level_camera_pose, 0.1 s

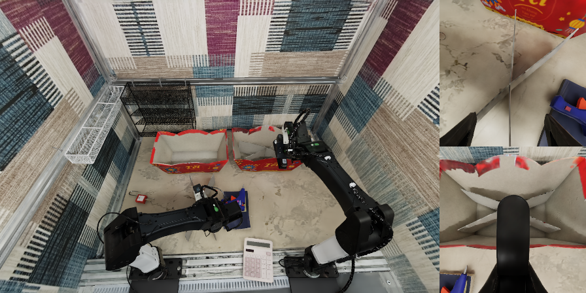R 270 657 523, -4 77 64, 100 4 2, 26. L -78 773 309, -28 76 59, 90 -2 44, 78. Camera 903, -1 77 64, 100 1 0
R567664381496577564600504502026 L481693327472576559590498544078

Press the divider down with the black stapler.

R564667376497575566600504500022
